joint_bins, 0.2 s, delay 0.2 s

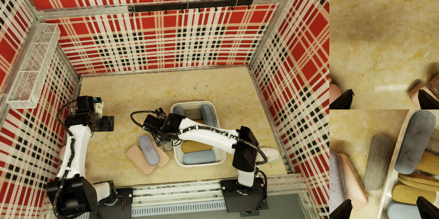R joints 62 110 97 -69 21 41, 235 19 157, 38 -4 -92, 29 -94 16, 87. L joints 6 74 64 -56 3 7, 299 324 176, 40 -3 -92, -5 -100 1, 89. Camera -115 46 977, 51 -2 -86, -7 -100 -2

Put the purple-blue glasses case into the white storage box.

138 135 137 129 127 133 254 128 128 128 128 128 128 245
